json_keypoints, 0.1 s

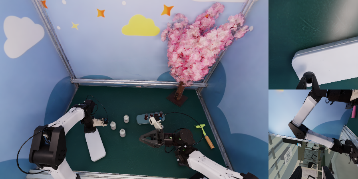R 172 -41 280, 0 99 12, 13 11 -98, 32. L 312 275 65, -1 -1 -100, -97 -26 1, 10. Camera -56 -1 860, 68 0 -73, -1 -100 0
{"right": {"points": [171.8, -160.3, 265.8, 168.1, -44.0, 305.0, 175.0, -38.1, 254.3]}, "left": {"points": [313.4, 276.3, 185.3, 297.5, 271.3, 65.5, 327.0, 279.2, 65.2]}}

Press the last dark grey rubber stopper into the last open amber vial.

{"right": {"points": [171.9, -160.3, 265.9, 167.9, -44.1, 305.6, 175.1, -38.0, 253.9]}, "left": {"points": [308.4, 258.2, 220.0, 305.5, 238.6, 101.3, 324.9, 243.6, 101.7]}}
